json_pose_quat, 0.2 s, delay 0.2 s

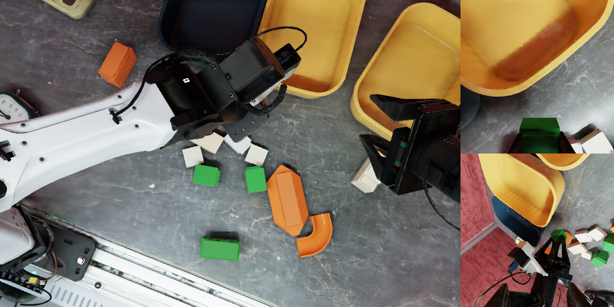R 337 -115 227, 39 59 -71, -76 -23 -61, 49. L 343 49 73, 37 -25 -89, -54 -84 0, 31. Camera 154 22 743, 14 4 -99, 36 -93 2
{"right": {"position": [0.337, -0.115, 0.227], "rotation": [0.381, -0.785, 0.489, -0.010], "gripper": 0.049}, "left": {"position": [0.343, 0.049, 0.073], "rotation": [0.067, 0.933, -0.276, 0.220], "gripper": 0.031}}

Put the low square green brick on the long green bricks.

{"right": {"gripper": 0.050}, "left": {"position": [0.197, 0.008, 0.092], "rotation": [0.096, 0.856, -0.479, 0.170], "gripper": 0.000}}
